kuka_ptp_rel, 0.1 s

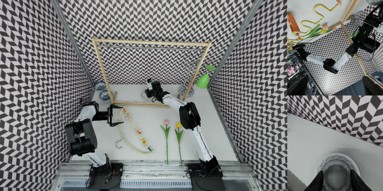R joints 29 144 119 -8 0 1, 592 38 94, 72 41 -57, 48 -88 -3, 45. L joints 16 95 62 -68 74 -49, 293 224 190, 21 -94 -28, 88 5 47, 94. Camera -108 72 902, 62 0 -78, 0 -100 0

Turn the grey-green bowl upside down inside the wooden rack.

R: PTP_REL {A1 -0.01, A2 0.27, A3 -0.41, A4 0.82, A5 -0.01, A6 -0.08}
R: GRIP(0.0)
L: GRIP(94.4)
